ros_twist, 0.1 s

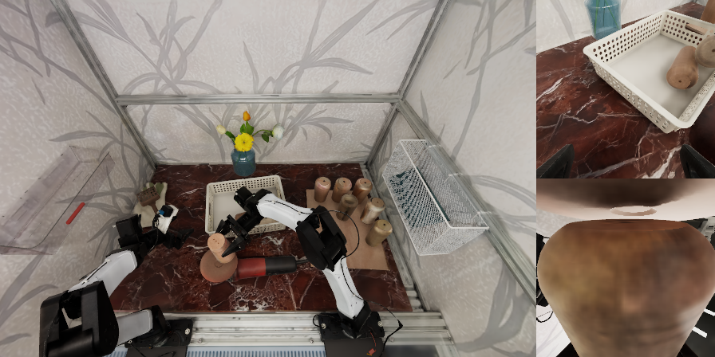R 205 107 201, -66 75 -9, -75 -66 -1, 59. L 328 273 127, 69 -55 -48, -62 -78 1, 95. Camera -91 -45 878, 64 -1 -76, -4 -100 -1

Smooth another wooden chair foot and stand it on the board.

right_twist: {linear: {x: 0.000, y: 0.000, z: 0.000}, angular: {x: 0.00, y: 0.00, z: 0.00}}
right_gripper: {position: 0.019}
left_twist: {linear: {x: 0.000, y: 0.000, z: 0.000}, angular: {x: 0.00, y: 0.00, z: 0.00}}
left_gripper: {position: 0.094}
